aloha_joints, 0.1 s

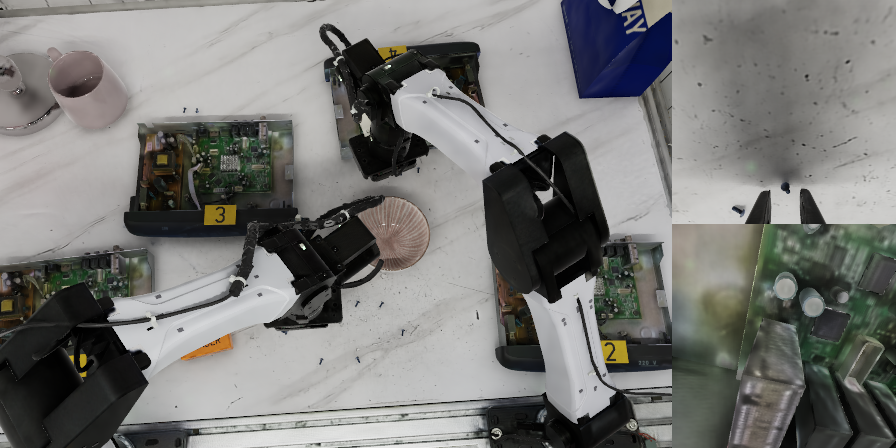R joints 28 134 107 -64 0 9, 395 -100 16, -2 -1 -100, 32 -95 0, 17. L joints -57 108 67 -50 -1 -56, 181 36 22, -1 1 -100, 0 -100 -1, 18. Camera 39 -1 833, 32 -2 -95, -7 -100 0
[-0.987, 1.888, 1.172, -0.869, -0.014, -0.986, 0.19, 0.480, 2.337, 1.866, -1.115, -0.002, 0.154, 0.19]

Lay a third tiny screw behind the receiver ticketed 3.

[-0.986, 1.899, 1.151, -0.833, -0.013, -0.985, 0.20, 0.481, 2.327, 1.849, -1.099, -0.005, 0.146, 0.20]
